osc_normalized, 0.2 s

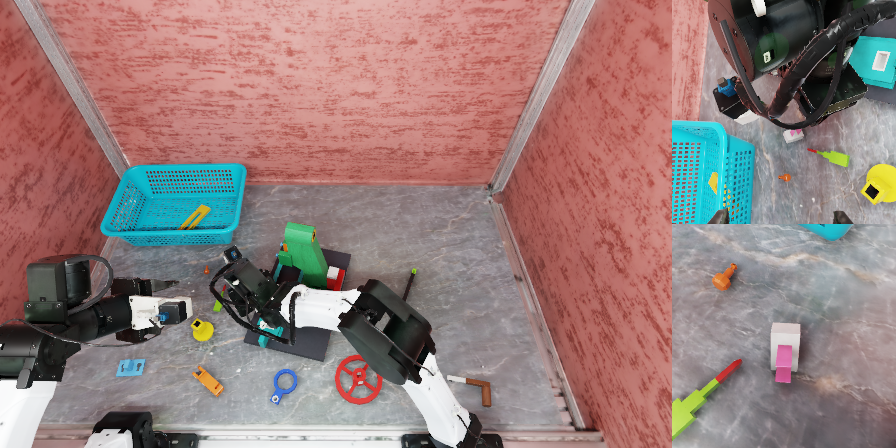R 345 150 67, 60 47 -65, 63 -78 1, 40. L 206 222 268, 62 -48 -62, -74 -8 -67, 45. Camera -123 -66 882, 63 -1 -78, 0 -100 1

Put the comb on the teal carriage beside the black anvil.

[0.017, 0.010, -0.033, 0.013, -0.008, -0.017, 0.16, 0.006, -0.001, 0.000, 0.000, 0.000, 0.000, 0.07]
